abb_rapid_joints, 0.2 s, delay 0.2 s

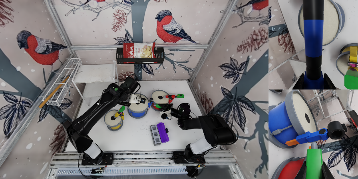R joints 7 90 20 58 -46 -76, 330 -145 142, 58 80 -16, 42 -12 90, 24. L joints -42 90 100 -71 -17 67, 305 98 289, 53 -8 -85, -82 22 -53, 30. Camera -124 59 879, 65 -1 -76, -1 -100 0
T_ROB_R: MoveAbsJ [6.7,89.8,20.0,57.5,-46.3,-75.7], vmax, fine, tool0;
T_ROB_R: g_MoveTo 23.7;
T_ROB_L: MoveAbsJ [-41.6,90.5,100.4,-71.1,-16.7,66.5], vmax, fine, tool0;
T_ROB_L: g_MoveTo 30.4;

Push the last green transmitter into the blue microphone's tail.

T_ROB_R: MoveAbsJ [9.5,94.7,19.8,67.2,-40.5,-73.5], vmax, fine, tool0;
T_ROB_R: g_MoveTo 0.0;
T_ROB_L: MoveAbsJ [-38.7,97.1,98.2,-58.6,-16.0,76.1], vmax, fine, tool0;
T_ROB_L: g_MoveTo 0.0;
